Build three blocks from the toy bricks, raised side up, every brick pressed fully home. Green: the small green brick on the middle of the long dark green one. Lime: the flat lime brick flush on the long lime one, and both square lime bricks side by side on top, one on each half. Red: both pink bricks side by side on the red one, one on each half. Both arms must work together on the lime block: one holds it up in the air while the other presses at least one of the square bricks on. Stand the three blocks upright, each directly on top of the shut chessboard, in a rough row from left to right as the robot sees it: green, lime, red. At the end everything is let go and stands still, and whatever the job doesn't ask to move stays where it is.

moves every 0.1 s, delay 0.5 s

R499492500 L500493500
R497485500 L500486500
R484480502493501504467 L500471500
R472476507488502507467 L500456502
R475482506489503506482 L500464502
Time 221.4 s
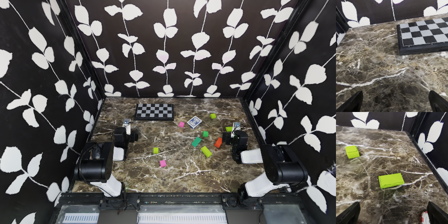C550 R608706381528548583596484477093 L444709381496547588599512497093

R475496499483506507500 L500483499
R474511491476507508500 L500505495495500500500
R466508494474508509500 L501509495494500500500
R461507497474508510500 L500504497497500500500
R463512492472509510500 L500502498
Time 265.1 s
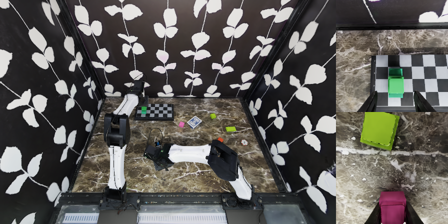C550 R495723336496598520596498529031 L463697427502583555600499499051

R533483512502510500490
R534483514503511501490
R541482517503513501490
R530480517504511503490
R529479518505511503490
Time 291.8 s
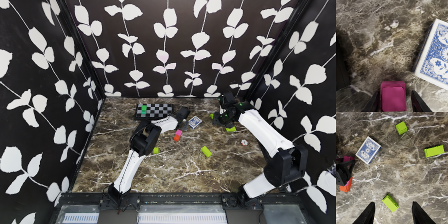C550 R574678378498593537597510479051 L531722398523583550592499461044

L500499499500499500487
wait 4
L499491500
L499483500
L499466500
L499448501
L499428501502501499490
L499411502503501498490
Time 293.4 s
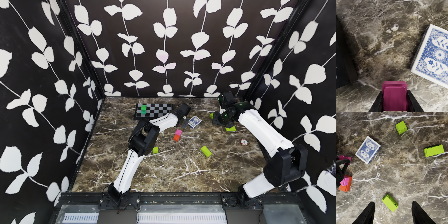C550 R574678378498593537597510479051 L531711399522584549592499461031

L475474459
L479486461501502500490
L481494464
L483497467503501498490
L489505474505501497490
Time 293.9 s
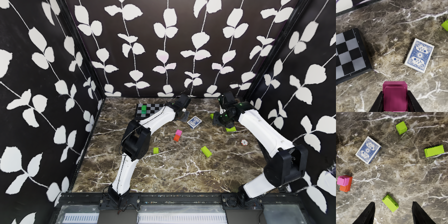C550 R574678378498593537597510479051 L525692391522584550592499461030

L496511482506500496490
L500515488506500496490
L503507496506500496490
L506502503507500496490
L508498507507500495490
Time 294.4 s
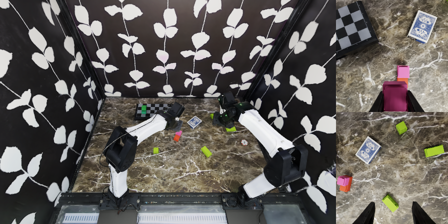C550 R574678378498593537597510479051 L515695374521586546591500459031

L509501507507500496490
L507504505505500497490
L507505504504500498490
L506506504503500498490
L505508503
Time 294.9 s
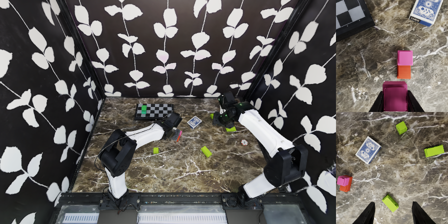C550 R574678378498593537597510479051 L513704369521586547591500459031

L504510502
L504510501
L504509501
L504506502
L504503502
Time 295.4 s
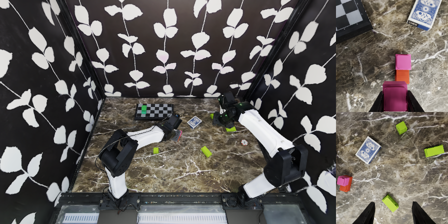C550 R574678378498593537597510479051 L515706370524584549591498459031

L503502502
L503501502
L502501501
L502502501
L502502501
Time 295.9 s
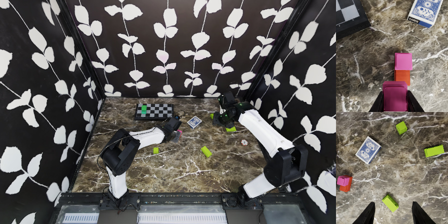C550 R574678378498593537597510479051 L515709370524584549591498459031

hold
hold
hold
hold
hold
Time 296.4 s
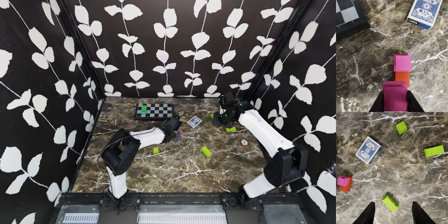C550 R574678378498593537597510479051 L516709370524583550591498459031

hold
L500506496499501502490
L501511493498502503490
L501514491497502503490
L503514494498502502490
L504511499
L504507501
L505504503501500499490
L506502505
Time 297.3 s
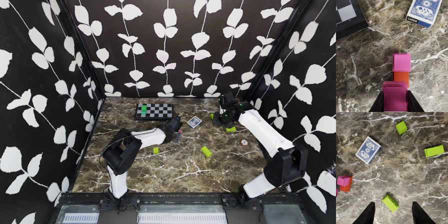C550 R574678378498593537597510479051 L516712369523584549591500458031

L506501506
L506501506502500499490
L507498507
L506496506
L505496505
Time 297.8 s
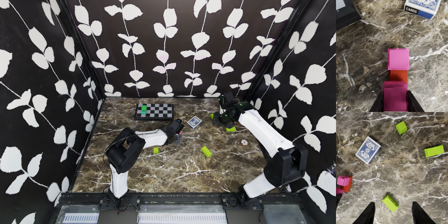C550 R574678378498593537597510479051 L517715368523585548590500457031

L504496504
L504496504
L504496504
L503496504
L502497503
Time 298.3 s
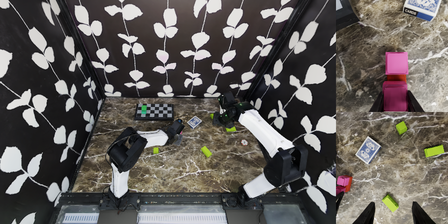C550 R574678378498593537597510479051 L518716369523584549590500457031

L501497502
hold
hold
hold
hold
hold
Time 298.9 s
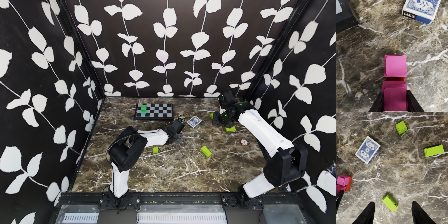C550 R574678378498593537597510479051 L519716370524583550590500457031

hold
hold
L499503499
L498506498
L498506498
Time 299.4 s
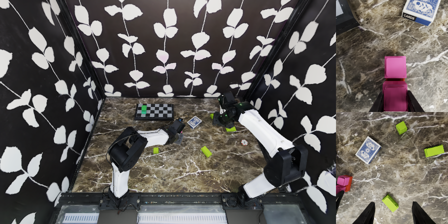C550 R574678378498593537597510479051 L519716370524584550590500457031

L499507498
L499509497
L498509497
L498508497
L498507497
L498506498
L498507497
L498507497
L498506498
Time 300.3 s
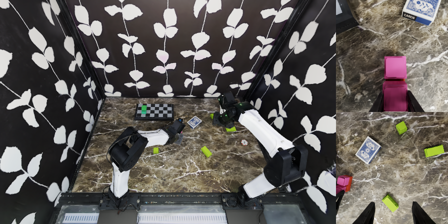C550 R574678378498593537597510479051 L520716370524584550590500457031

L498505497
L497505497
L497505497
L497505496498500502490
L497505496497500502490
L497505496497500502490
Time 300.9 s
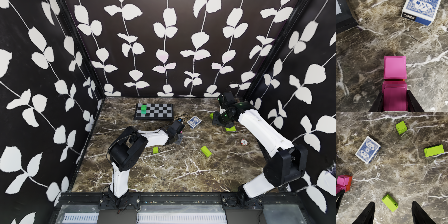C550 R574678378498593537597510479051 L520717371525583551590499457031

L497505496498500502490
L497504497
L497504497
L497504497
L498504497
L498504497
L498503498
L498503498
L498503498
L498504498
L499505499
L500504500
L501504501
L502504501
L502504502
L502504502
L502504502
L496514495496501502490
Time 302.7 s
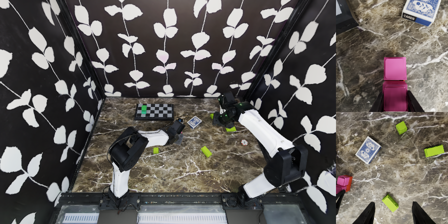C550 R574678378498593537597510479051 L520717371524583550590500457031

L491522488493501504490
L489523486492501505490
L488525482491501506490
L485530478489501507490
L483533476488501508490
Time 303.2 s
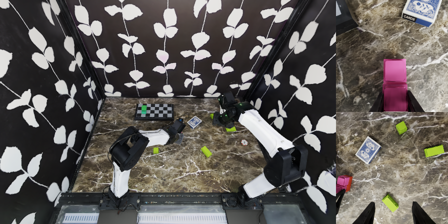C550 R574678378498593537597510479051 L520717372524583550590500457031

L481535475487501509490
L479537473486501510490
L478539472485501510490
L476541470484501511490
L475543468484502512490
L474545466483502512490
L473546465482502513490
L474545465482501513490
L475544465483502512490
L473546465482502513490
L473545466482501513490
L474544466483501512490
L474546464482502513490
L473546465482502513490
L474544466483502512490
L473546465482501513490
L474545465482502513490
L475544466483502512490
L473546465482502513490
L480534474487501510490
L487521483492501506490
L493512491495500503490
L499501499500500500490
L499493499
L499485499
L495472510499499500490
L492459522500497499490
L491456535502497497490
L491457548505496495490
L495460555508497493490
L502467542508499493490
